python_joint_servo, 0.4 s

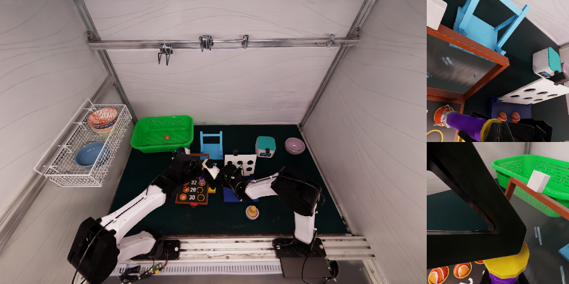R joints 51 112 49 48 -9 -2, 309 111 128, 48 84 -25, 87 -50 -1, 21. L joints -31 67 41 -10 0 -50, 308 120 186, 71 -42 -57, 5 -77 63, 0. Camera -129 57 874, 65 0 -76, -1 -100 -1
right.servo_j([0.886, 1.948, 0.863, 0.835, -0.161, -0.038])
right.gripper.move(0.021)
left.servo_j([-0.547, 1.162, 0.722, -0.169, -0.008, -0.879])
left.gripper.move(0.000)

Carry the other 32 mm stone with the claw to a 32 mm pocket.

right.servo_j([0.889, 1.951, 0.862, 0.831, -0.154, -0.037])
right.gripper.move(0.000)
left.servo_j([-0.549, 1.167, 0.702, -0.148, -0.012, -0.875])
